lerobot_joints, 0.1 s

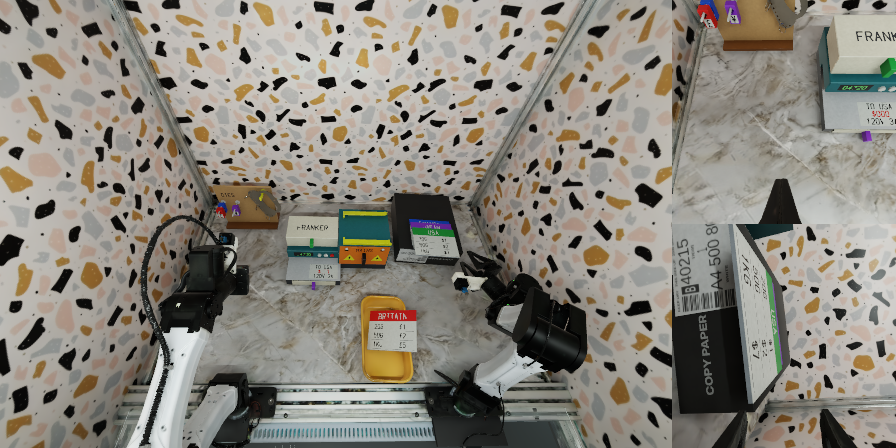R joints -34 99 27 61 -55 -88, 377 -387 135, 92 38 -11, 18 -14 97, 50. L joints 0 53 59 -51 0 0, 268 305 248, 71 0 -71, 0 -100 0, 0. Camera -100 59 905, 63 -2 -78, -1 -100 2
{"right_j1.pos": -33.8, "right_j2.pos": 99.2, "right_j3.pos": 27.0, "right_j4.pos": 60.7, "right_j5.pos": -55.2, "right_j6.pos": -88.1, "right_grip.pos": 53, "left_j1.pos": -0.4, "left_j2.pos": 52.7, "left_j3.pos": 58.8, "left_j4.pos": -51.1, "left_j5.pos": -0.1, "left_j6.pos": 0.0, "left_grip.pos": 0}

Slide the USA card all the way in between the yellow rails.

{"right_j1.pos": -34.6, "right_j2.pos": 104.8, "right_j3.pos": 25.3, "right_j4.pos": 68.3, "right_j5.pos": -58.1, "right_j6.pos": -91.8, "right_grip.pos": 53, "left_j1.pos": -0.4, "left_j2.pos": 52.7, "left_j3.pos": 58.8, "left_j4.pos": -51.1, "left_j5.pos": -0.1, "left_j6.pos": 0.0, "left_grip.pos": 0}
